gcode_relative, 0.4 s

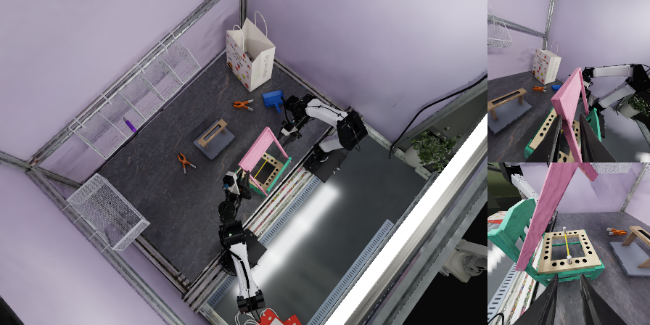R 168 -161 171, 1 95 -32, 100 -2 -3, 30. L 171 76 335, 37 -93 -7, -86 -37 35, 24. Camera -11 290 1498, 18 -20 -96, -74 -67 0

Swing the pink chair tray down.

T1 G91 G1 X0.0 Y0.0 Z0.0 A0.0 B0.0 C0.0 S29.7
T2 G91 G1 X43.3 Y-1.3 Z-24.2 A-1.2 B13.9 C0.3 S22.6
